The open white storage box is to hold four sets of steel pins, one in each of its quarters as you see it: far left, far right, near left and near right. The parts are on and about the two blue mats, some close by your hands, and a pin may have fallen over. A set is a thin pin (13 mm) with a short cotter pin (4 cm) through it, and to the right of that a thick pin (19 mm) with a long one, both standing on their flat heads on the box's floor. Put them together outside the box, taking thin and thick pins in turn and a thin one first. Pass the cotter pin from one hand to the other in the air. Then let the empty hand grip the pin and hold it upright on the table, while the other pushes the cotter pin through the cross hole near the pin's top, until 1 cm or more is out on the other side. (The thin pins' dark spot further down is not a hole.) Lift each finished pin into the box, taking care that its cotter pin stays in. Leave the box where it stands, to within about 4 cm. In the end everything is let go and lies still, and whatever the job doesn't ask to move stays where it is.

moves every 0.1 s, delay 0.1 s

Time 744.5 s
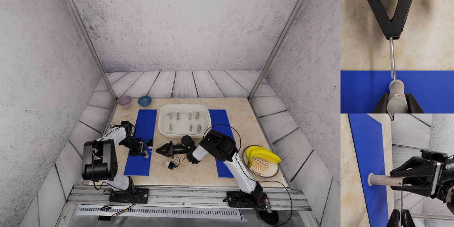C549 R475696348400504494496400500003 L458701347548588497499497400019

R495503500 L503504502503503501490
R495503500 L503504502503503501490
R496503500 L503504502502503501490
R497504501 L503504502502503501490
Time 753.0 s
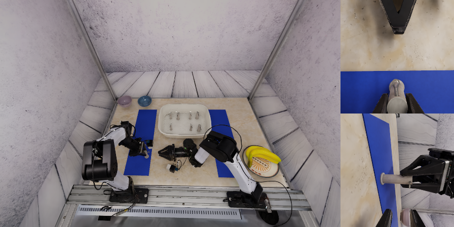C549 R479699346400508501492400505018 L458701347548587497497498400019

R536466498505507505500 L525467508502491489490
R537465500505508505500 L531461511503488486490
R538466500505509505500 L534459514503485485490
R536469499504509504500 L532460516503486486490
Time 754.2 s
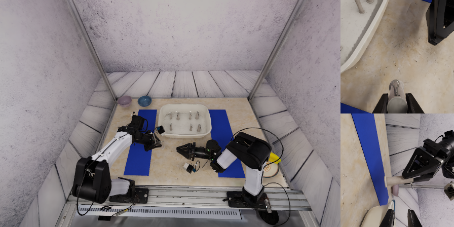C549 R506683344402505519495400503014 L483682353566574517531493405019

R505493499 L529455543511481493490
R504494499 L530454549513480494490
R503494499 L530456553513478494490
R501494500 L527460552512479495490
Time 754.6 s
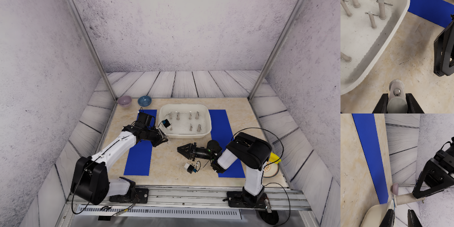C549 R507682344402504520496400503014 L492676359565572526544493411019

R501496500 L526463556512478496490
L525464560513477496490
L524465558514478496490
L522471559514477496490
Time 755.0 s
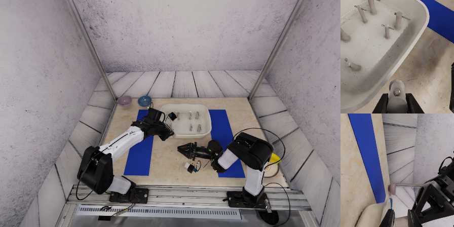C549 R507681344402503521497400501014 L500675369558573536559493419019

L520475560514476497490
L517475556514479496490
L515482554512478497490
L513487553511476498490
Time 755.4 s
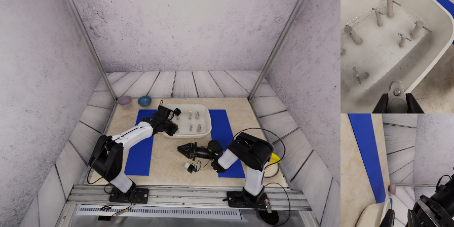C549 R507681344402503521497400501014 L505679379548576544572495431019

L512484547511480498490
L510491544509479500490
L507494541507479501490
L507488537508482500490
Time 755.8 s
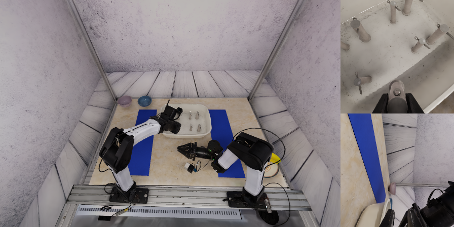C549 R507681344402503521497400501014 L508687386536580548582497443019

L504493531505483501490
L502494525503484502490
L503495525503484502490
L503492523504487501490
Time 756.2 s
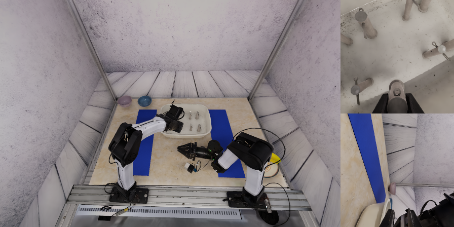C549 R507681344402503521497400501014 L509693391526584548589498455019

L502491520504489501490
L501488520505490501490
L503487520505491501490
L503487519506491501490
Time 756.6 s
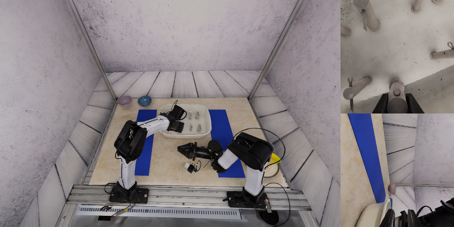C549 R507681344402503521497400501014 L508697391520588544593498462019

L503488518506492501490
L503488518506492501490
L503488519505493501490
L503486520506494501490
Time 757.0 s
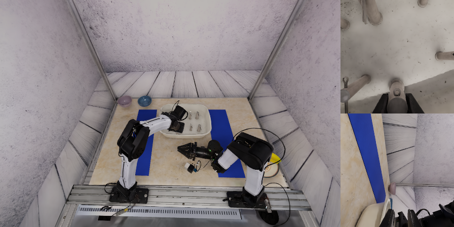C549 R507681344402503521497400501014 L508700391516590541594498467019

L503484519508495500490
L502482518509496500490
L502482518509496500490
L502482518509497500490
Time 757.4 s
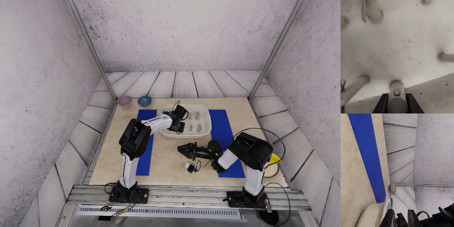C549 R507681344402503521497400501014 L509701392515591539595498469019

L502482518509497500490
L502483516509497500490
L502487513507498500490
L502491508505499499490
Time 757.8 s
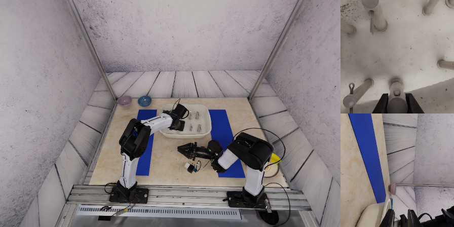C549 R507681344402503521497400501014 L509698394513589544596500471019

L503494505503500499490
L503496503
L502497501
L502497501
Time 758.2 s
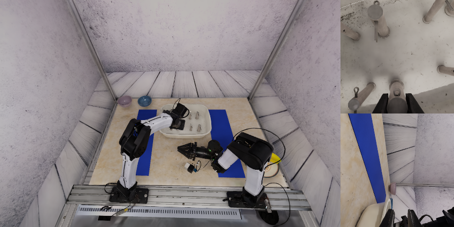C549 R507681344402503521497400501014 L509697396513588547596501472019

L501498500
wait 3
L500503499
L500508499
L500510499
L500513498
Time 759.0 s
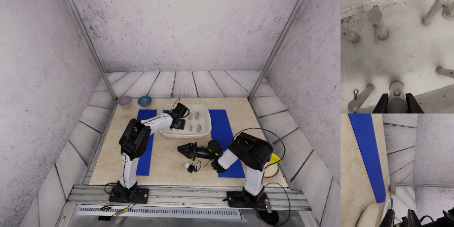C549 R507681344402503521497400501014 L510696397514587548596500472019

L498516496
L497519495
L496520494497500502490
L496520494497500502490
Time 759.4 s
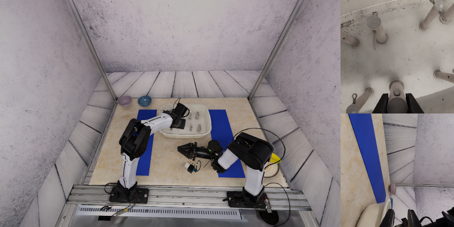C549 R507681344402503521497400501014 L510696398515586550596499472019

L496519493497500502516
L496519493496500502516
L495519493496500503513
L493520490495500504500
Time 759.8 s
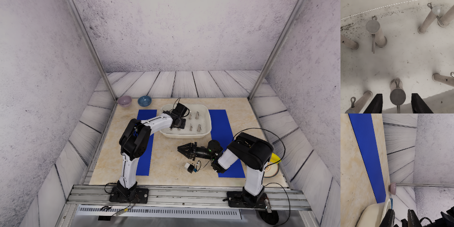C549 R507681344402503521497400501014 L511696399516584551596499472034

L493521490494500504500
L494518491495500503500
L495505494496500503500
L497491495497500502500
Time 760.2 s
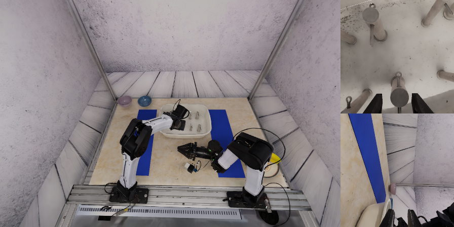C549 R507681344402503521497400501014 L510700397514586549596500472034

L499472498
L501455501
R500500500500500500526 L489454495502499498500
R500500500500500500525 L475461486502497498500
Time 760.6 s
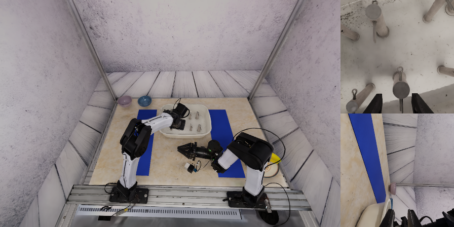C549 R507681344402503521497400501020 L509696396512588546596501472034

R500500500500500500514 L462469477501496499500
L469475484501497499500
L467477487501496499500
L465479486502496499500
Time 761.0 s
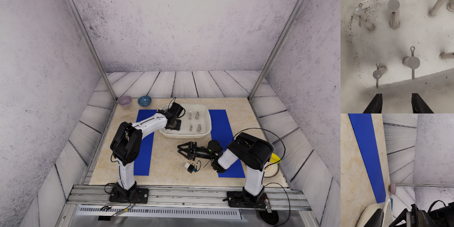C549 R507681344402503521497400501039 L502690390511588546597501474034

L459478480501495499500
L469477486502496498500
L470476487503496498506
L468479484502496498506
